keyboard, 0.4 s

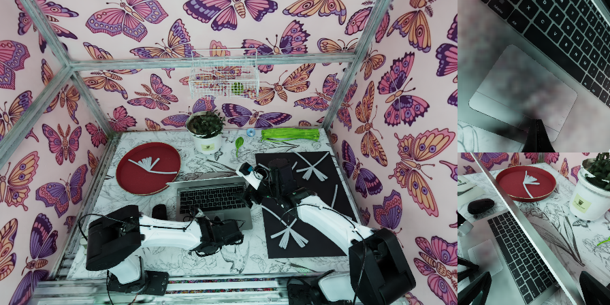R 35 709 414, -75 50 43, 46 -8 88, 92. L -66 856 310, 0 83 56, 72 -39 57, 0. Camera 881, -1 78 62, 100 2 0

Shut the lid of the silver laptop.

R> a1 f10 s13 k1 l3 L> a13 r33 s36 k3 e8 l1
